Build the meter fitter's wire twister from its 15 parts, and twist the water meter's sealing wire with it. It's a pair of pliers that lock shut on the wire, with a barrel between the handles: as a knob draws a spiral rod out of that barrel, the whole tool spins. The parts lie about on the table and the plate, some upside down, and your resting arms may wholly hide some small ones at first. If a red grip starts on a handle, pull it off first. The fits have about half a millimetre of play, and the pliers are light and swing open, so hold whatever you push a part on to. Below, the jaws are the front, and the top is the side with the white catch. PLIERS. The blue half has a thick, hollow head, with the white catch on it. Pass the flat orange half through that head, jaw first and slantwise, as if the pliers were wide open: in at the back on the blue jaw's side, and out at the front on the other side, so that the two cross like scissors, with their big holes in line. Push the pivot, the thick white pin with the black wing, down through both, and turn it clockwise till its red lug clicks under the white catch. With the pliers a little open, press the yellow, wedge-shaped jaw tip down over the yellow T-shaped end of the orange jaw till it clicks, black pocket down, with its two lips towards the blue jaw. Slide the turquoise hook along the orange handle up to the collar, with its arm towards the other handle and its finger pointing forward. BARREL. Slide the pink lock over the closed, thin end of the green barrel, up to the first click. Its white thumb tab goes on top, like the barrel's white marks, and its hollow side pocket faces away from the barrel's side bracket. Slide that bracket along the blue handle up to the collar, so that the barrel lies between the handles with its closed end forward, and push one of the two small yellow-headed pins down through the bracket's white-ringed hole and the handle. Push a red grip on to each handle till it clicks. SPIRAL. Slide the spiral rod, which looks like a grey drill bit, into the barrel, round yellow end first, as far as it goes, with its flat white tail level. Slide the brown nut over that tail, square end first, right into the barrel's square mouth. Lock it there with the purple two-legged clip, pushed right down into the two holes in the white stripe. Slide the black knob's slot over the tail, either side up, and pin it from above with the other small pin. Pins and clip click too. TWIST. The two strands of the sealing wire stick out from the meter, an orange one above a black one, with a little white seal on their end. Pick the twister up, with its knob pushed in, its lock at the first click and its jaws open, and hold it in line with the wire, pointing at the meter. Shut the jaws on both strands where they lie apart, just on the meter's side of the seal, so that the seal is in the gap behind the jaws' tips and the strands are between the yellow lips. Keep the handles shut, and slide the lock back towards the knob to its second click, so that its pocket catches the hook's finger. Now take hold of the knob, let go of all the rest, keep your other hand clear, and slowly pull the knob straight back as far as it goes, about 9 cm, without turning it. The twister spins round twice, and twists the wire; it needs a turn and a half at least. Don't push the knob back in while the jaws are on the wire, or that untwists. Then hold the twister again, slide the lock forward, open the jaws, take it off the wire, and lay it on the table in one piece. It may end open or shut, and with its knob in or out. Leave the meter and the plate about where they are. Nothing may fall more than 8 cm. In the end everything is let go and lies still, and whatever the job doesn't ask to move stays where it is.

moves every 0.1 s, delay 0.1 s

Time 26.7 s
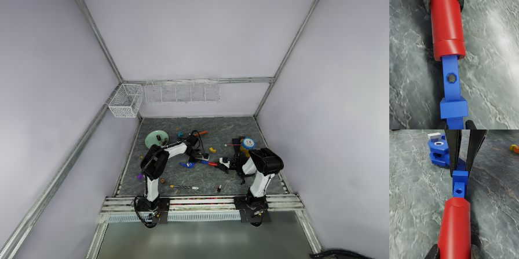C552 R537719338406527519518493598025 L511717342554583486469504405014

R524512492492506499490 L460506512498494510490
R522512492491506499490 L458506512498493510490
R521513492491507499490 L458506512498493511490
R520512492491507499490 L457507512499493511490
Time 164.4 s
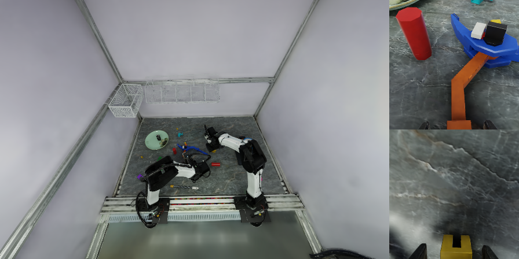C552 R532720371490597522590500543044 L481716346461549577590502544041

R502500500 L501500503499500497500
R502500500 L501500503499500497500
R502501500 L501500503499500497500
R502501500 L501500502499500497500
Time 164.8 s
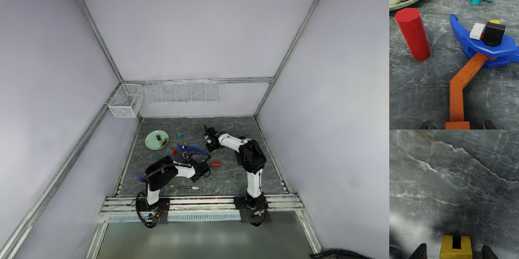C552 R532720371489597522590500543044 L481716347461549578590502544041

R502501499
hold
L501498500
L500498500
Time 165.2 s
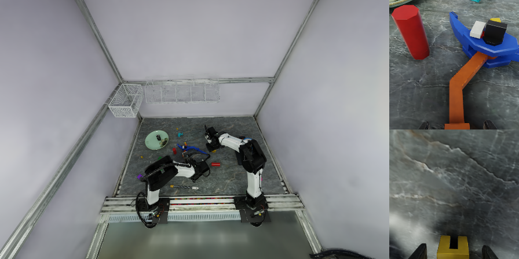C552 R532720371490597522591500542044 L481717347462551577590501544041

hold
hold
hold
hold
R501500499500500500460 L500500500500500500460
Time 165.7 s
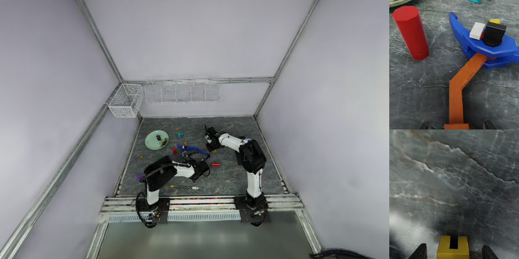C552 R532720371490597522591500542044 L481716347462551577590500544041

R501501499500500500460 L500500500500500500460
R501501499500500500476 L500500500500500500482
R501500499500500500478 L500500500500500500484
R501500499500500500478 L500500500500500500484
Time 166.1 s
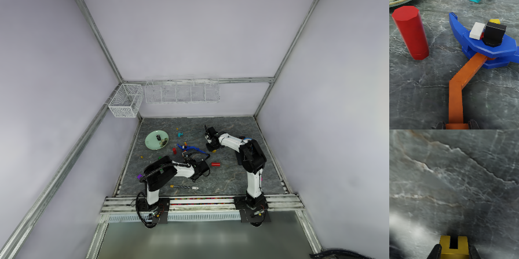C552 R532720371490597522591500542022 L481716347462551577590500544017

R501500499500500500478 L500500500500500500484
R502492496499500499490 L499493499499500501490
R503483494498500499490 L498486499498500502490
R509464493 L499475499496502501490
R515447493500501500490 L501466501495503500490
R520436495504501503490 L504466504493506497490
R523435496507501504490 L507470505491508495490
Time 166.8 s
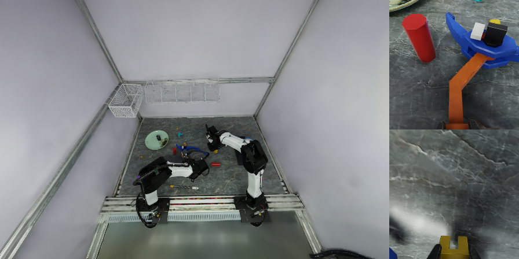C552 R536712369491598519592500540022 L480710346464557574591504541017

R524444493507501504490 L507478505490510494490
R523455488505497502490 L509480504489514492490
R521463483504492501490 L510478504488517490490
R511475483502484499490 L511477503490520489490
